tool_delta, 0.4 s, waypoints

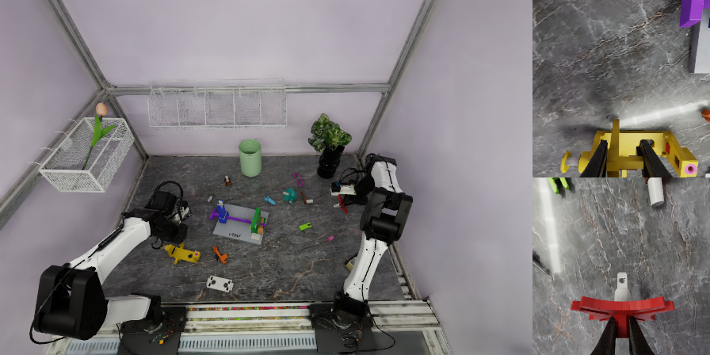R 338 802 522, -33 94 3, 6 -1 100, 14. L -321 799 370, 6 97 24, 97 0 -24, 27. Camera 878, 0 77 63, 100 0 0

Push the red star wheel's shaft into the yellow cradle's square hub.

R499499500501499500486 L501501500500501500473
